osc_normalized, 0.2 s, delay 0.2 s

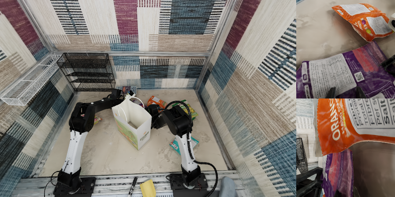R 486 -58 22, 76 49 -44, -31 -32 -90, 11. L 529 14 45, 30 -78 -56, -88 -45 16, 25. Camera -109 -69 807, 68 -3 -73, -4 -100 1

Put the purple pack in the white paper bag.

[0.000, 0.000, 0.000, 0.000, 0.000, 0.000, 0.80, -0.039, 0.095, 0.121, 0.002, 0.006, -0.013, 0.46]
